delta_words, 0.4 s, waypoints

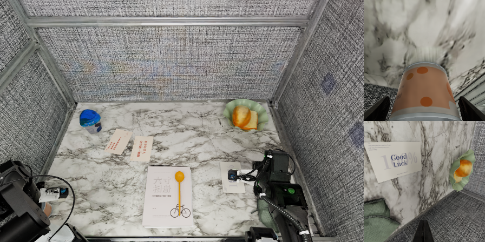R 270 715 351, 6 77 64, 6 -64 77, 0. L -556 838 261, -20 97 -9, 35 -1 -94, 90. Camera 888, 0 77 64, 100 0 0

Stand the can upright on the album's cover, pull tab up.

R right 0 L left 3 down 6 near 1 tipleft 1 open 1
